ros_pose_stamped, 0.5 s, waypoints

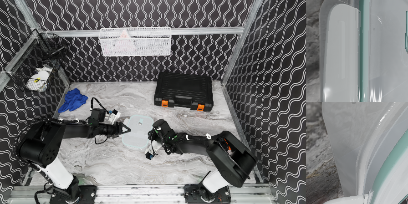R 275 -59 64, 55 44 -71, 20 76 62, 39. L 304 88 55, 21 -79 -58, -14 -61 78, 53. Camera -156 -72 869, 64 1 -77, -1 -100 -2
right_pose: {position: {x: 0.2753, y: -0.0587, z: 0.0639}, orientation: {x: 0.188, y: 0.906, z: 0.293, w: 0.240}}
right_gripper: {position: 0.0393}
left_pose: {position: {x: 0.3044, y: 0.0881, z: 0.0551}, orientation: {x: 0.888, y: -0.015, z: 0.128, w: 0.441}}
left_gripper: {position: 0.0530}

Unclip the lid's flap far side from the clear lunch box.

right_pose: {position: {x: 0.2695, y: -0.0616, z: 0.0581}, orientation: {x: 0.197, y: 0.909, z: 0.289, w: 0.225}}
right_gripper: {position: 0.0358}
left_pose: {position: {x: 0.3258, y: 0.0958, z: 0.0627}, orientation: {x: 0.833, y: 0.031, z: 0.142, w: 0.533}}
left_gripper: {position: 0.0416}
